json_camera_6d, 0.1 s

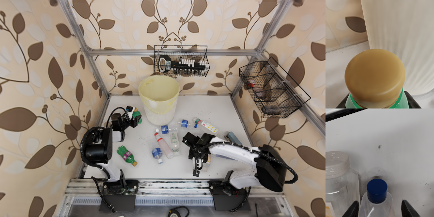R 202 300 816, 4 57 82, -96 -19 18, 51. L -184 45 949, 49 -46 74, 86 39 -33, 57. Camera 891, -1 -63 -78
{"right": {"position": [0.202, 0.300, 0.816], "rotation": [-0.260, 0.799, -0.541, -0.965, -0.191, 0.181], "gripper": 0.051}, "left": {"position": [-0.184, 0.045, 0.949], "rotation": [0.132, -0.798, -0.588, 0.862, 0.386, -0.329], "gripper": 0.057}}

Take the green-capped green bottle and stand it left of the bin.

{"right": {"position": [0.199, 0.316, 0.842], "rotation": [-0.278, 0.803, -0.527, -0.960, -0.218, 0.175], "gripper": 0.050}, "left": {"position": [-0.183, 0.061, 0.964], "rotation": [0.133, -0.788, -0.601, 0.862, 0.391, -0.323], "gripper": 0.047}}
